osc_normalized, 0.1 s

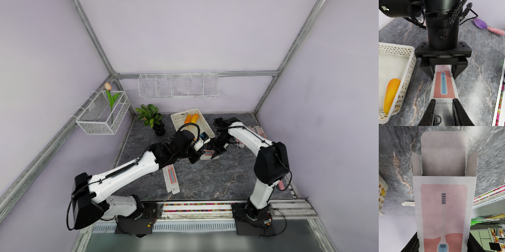R 273 -97 136, -30 46 -83, -87 -50 3, 48. L 243 -37 237, 37 -68 -63, -87 -49 2, 19. Camera -47 22 791, 64 1 -77, 1 -100 0

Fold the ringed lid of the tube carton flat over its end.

[0.000, 0.000, 0.000, 0.000, 0.000, 0.000, 0.19, -0.006, 0.013, -0.015, 0.011, 0.005, 0.000, 0.54]
